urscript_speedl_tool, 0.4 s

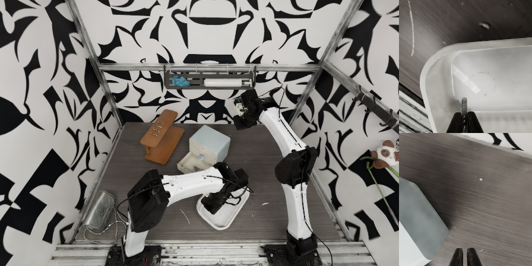R 212 607 638, -15 88 45, 95 0 31, 3. L 67 724 278, -11 99 1, 71 7 70, 4. Camera 820, 2 72 69, 100 -2 0

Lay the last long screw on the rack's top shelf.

speedl(in_tool([0.000, 0.000, 0.000, 0.00, 0.00, 0.00]), a=5) # right
rq_move(246) # right
speedl(in_tool([0.002, -0.003, -0.001, 0.00, 0.00, 0.01]), a=5) # left
rq_move(255) # left
